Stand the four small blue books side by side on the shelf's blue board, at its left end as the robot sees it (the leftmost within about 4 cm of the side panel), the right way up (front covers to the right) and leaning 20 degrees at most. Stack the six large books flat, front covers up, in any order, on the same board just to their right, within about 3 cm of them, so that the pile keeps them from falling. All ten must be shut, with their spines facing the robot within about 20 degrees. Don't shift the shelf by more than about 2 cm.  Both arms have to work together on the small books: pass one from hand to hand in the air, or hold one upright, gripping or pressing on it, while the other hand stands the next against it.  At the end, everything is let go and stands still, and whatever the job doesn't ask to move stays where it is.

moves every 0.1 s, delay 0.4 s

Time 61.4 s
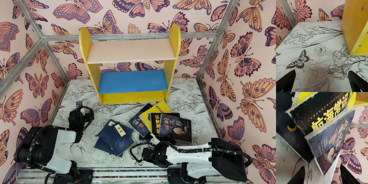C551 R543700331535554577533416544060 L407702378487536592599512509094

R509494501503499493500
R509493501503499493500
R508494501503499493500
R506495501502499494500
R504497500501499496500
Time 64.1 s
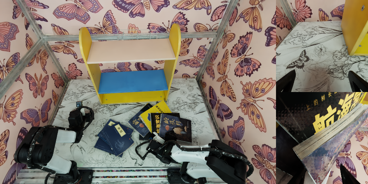C551 R548707339538548579521412543053 L407702378487536592599512509094

R497504502
R497504502
R497504502
R499498501503502503493
R502493501507504503493
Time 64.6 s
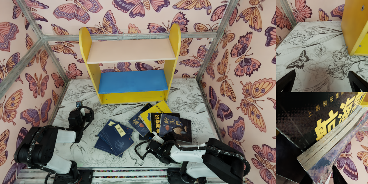C551 R548707340538547580523412541033 L407702378487536592599512509094

R504489500511505503495
R506486500514506503500
R505482498516505502488
R505477498519505502489
R504475498520504502487
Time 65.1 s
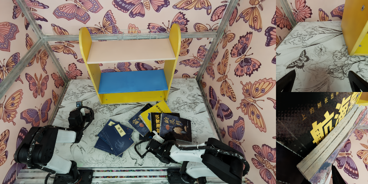C551 R549706341539545580527411537029 L407702378487536592599512509094

R502476498519503501490
R500480498514501496490
R497484499509500491492
R495487500505499493485
R495490500503498495486
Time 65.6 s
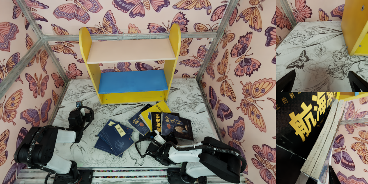C551 R551701339543530585530406517017 L407702378487536592599512509094

R495492499501498497487
R495493499500498497490
R495493500500498497490
R495494500500497497490
R495495500500498498490
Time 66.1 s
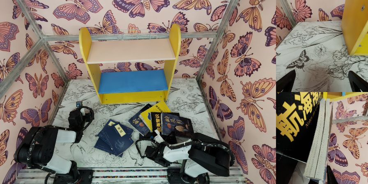C551 R551699338546521586526404510014 L407702378487536592599512509094

R496496500
R497497500
hold
hold
hold
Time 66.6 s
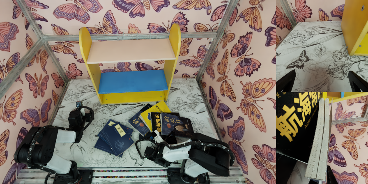C551 R550697338546520587524403510013 L407702378487536592599512509094

hold
R498495504500499497490
R495490507499498493490
R493485510498497490490
R492483511497496488490
R491476514500498491490
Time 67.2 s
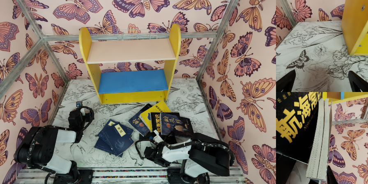C551 R550697338545520587522403511013 L407702378487536592599512509094

R491471516503500495490
R486465519508502503490
R481458521512504509490
R471459520513503509490
R466461519513503507490
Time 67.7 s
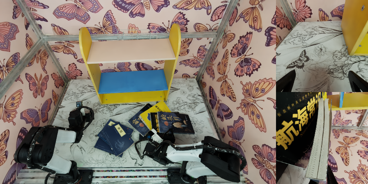C551 R546692341543519588509402517013 L407702378487536592599512509094

R467468516511502503490
R468471513510502500490
R467470511510501498490
R465470512510501497490
R465471512510501496490
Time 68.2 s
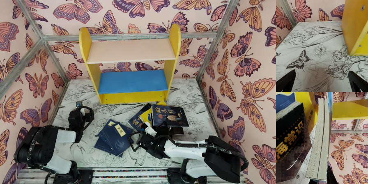C551 R534682348541517589513402513013 L407702378487536592599512509094

R465472513509501494490
R464472514508501493490
R476476510508502495490
R476478511508502496490
R473480512508502495490
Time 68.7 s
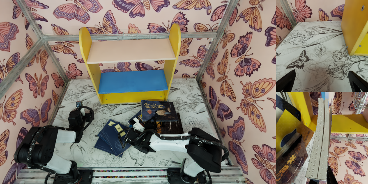C551 R517676352539513591506401512013 L407702378487536592599512509094

R465479516508502495490
R461480517510502499490
R461480518511502502490
R467481517511502503490
R472481516511502504490
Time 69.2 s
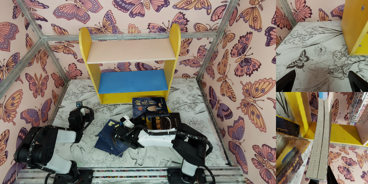C551 R503674357537511592495401513013 L407702378487536592599512509094

R477481514511503505490
R478480514511503506490
R479479513511503507490
R481478513510503507490
R483478512510503508490
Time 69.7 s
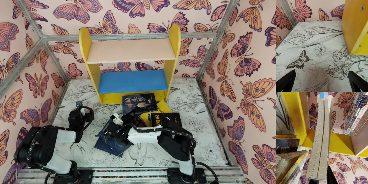C551 R489675362535507593489401512013 L407702378487536592599512509094

R485479511509504508490
R489480509508504509490
R493481508508504511490
R494481507509503514490
R494482507509503517490
